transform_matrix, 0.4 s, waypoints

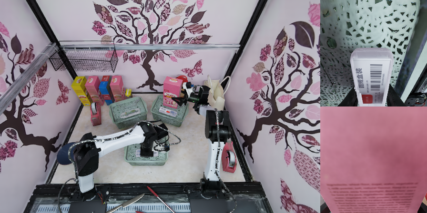R 536 -172 214, 36 93 -1, 93 -36 0, 90. L 180 10 111, 0 9 -100, -100 0 0, 39. Camera -128 -59 891, 64 -1 -77, -1 -100 0
right matrix: 0.005 0.934 0.357 0.536 0.006 -0.357 0.934 -0.172 1.000 -0.002 -0.007 0.214; gripper: 0.090
left matrix: -0.002 -1.000 0.004 0.180 -0.996 0.003 0.088 0.010 -0.088 -0.004 -0.996 0.111; gripper: 0.039

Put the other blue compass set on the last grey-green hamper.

right gripper: 0.092
left matrix: -0.002 -1.000 0.001 0.179 -0.996 0.002 0.086 0.009 -0.086 -0.001 -0.996 0.111; gripper: 0.052
